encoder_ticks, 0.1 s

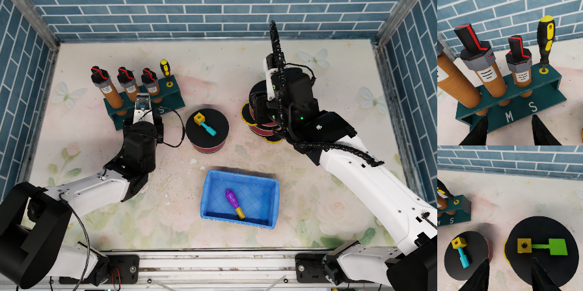R joints 29 85 70 -25 7 14, 391 -115 217, 72 26 -64, 25 -96 -11, 44. L joints -28 93 34 34 -35 -2, 402 199 117, 93 16 -34, 9 -97 -21, 50. Camera 10 -12 845, 37 1 -93, 0 -100 -1
2377,3015,2842,1767,2130,2204,44,1731,3103,2440,2439,1645,2031,50

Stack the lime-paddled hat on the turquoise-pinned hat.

2378,3038,2866,1698,2189,2185,45,1734,3020,2515,2201,1741,2027,51
